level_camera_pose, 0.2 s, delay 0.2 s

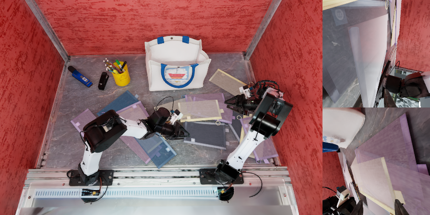R 345 914 498, -77 55 33, 52 84 -18, 39. L 117 928 330, 90 41 -15, 40 -91 -7, 22. Camera 982, -1 88 47, 100 1 0
R586729374423555533552584482039 L529732333590541485540409493022

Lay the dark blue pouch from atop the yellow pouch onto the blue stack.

R585729375417540539537591483040 L528737333589543485542410493023
